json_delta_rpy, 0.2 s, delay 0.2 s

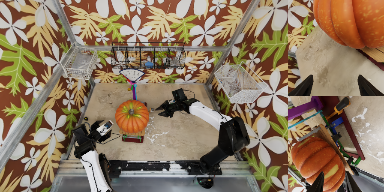R 311 -32 174, 8 78 -62, -54 -49 -68, 35. L 211 306 162, 79 -31 -53, -58 -65 -50, 75. Camera -118 66 881, 63 0 -78, 0 -100 0

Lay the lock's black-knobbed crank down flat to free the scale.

{"right": {"position": {"x": 5.2, "y": -0.6, "z": -4.8}, "rotation": {"roll": -1.5, "pitch": -6.1, "yaw": 4.5}}, "left": {"position": {"x": 9.0, "y": 16.5, "z": -10.9}, "rotation": {"roll": -2.9, "pitch": -0.7, "yaw": 7.7}, "grip": 0.81}}
